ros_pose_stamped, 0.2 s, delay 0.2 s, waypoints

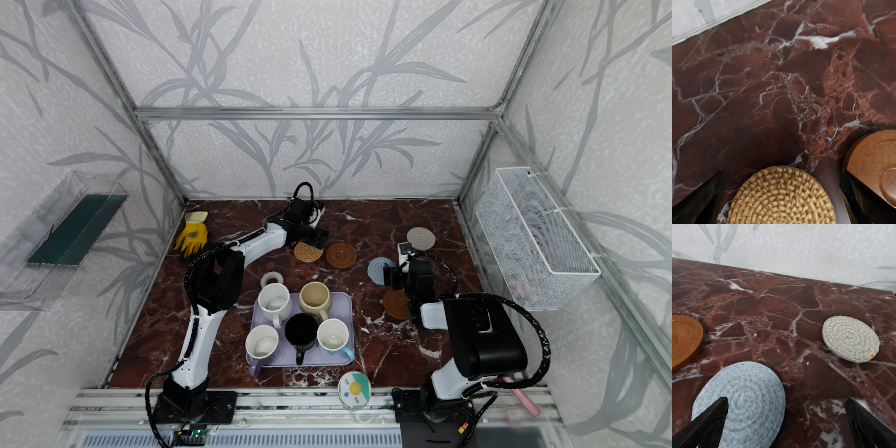R 387 -267 71, 89 7 -45, 12 -99 9, 93. L 527 18 51, 54 -31 -78, -50 -87 0, 89. Camera -117 -56 883, 64 0 -77, 0 -100 0
right_pose: {position: {x: 0.3873, y: -0.2672, z: 0.0714}, orientation: {x: 0.847, y: 0.075, z: 0.527, w: 0.004}}
right_gripper: {position: 0.0932}
left_pose: {position: {x: 0.5271, y: 0.0182, z: 0.0509}, orientation: {x: 0.912, y: -0.244, z: 0.318, w: 0.084}}
left_gripper: {position: 0.0890}

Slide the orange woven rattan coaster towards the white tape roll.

right_pose: {position: {x: 0.3873, y: -0.2672, z: 0.0715}, orientation: {x: 0.847, y: 0.075, z: 0.527, w: 0.004}}
left_pose: {position: {x: 0.5415, y: 0.0131, z: 0.0274}, orientation: {x: 0.914, y: -0.244, z: 0.315, w: 0.083}}
left_gripper: {position: 0.0881}
